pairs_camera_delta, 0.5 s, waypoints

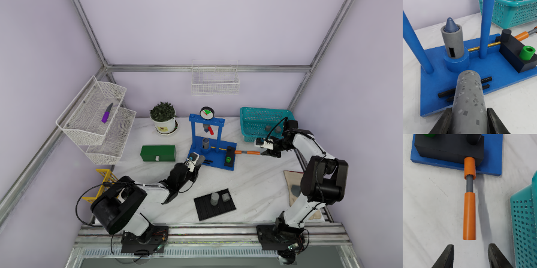R 337 90 901, -45 31 84, 15 -90 41, 39. L -27 161 873, 49 -35 80, 84 44 -32, 36. Camera 869, 0 -63 -77

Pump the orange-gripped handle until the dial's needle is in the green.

R: position x=+0 y=+0 z=+0 grip=+1 | L: position x=+27 y=-71 z=-20 rotation rx=+12.1 ry=+7.5 rz=-5.5 grip=-10
